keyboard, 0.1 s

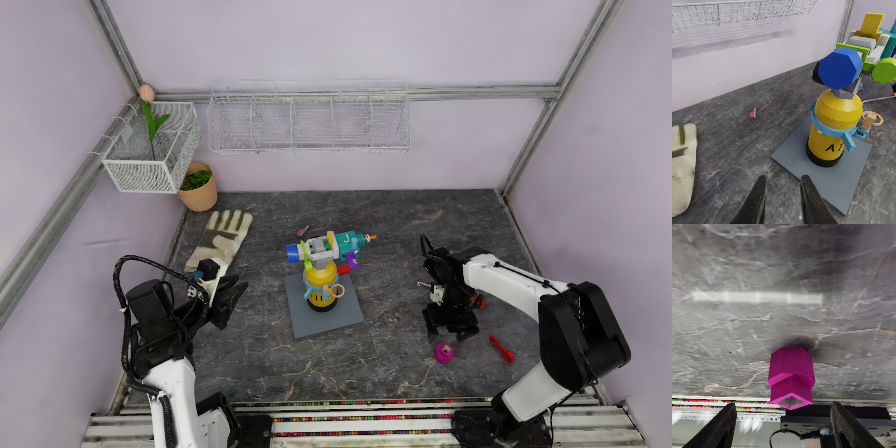R 270 810 302, -1 95 -30, 100 3 4, 70. L -213 649 361, 56 29 77, 81 1 -59, 23. Camera 878, 0 77 63, 100 0 0

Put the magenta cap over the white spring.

L> x1
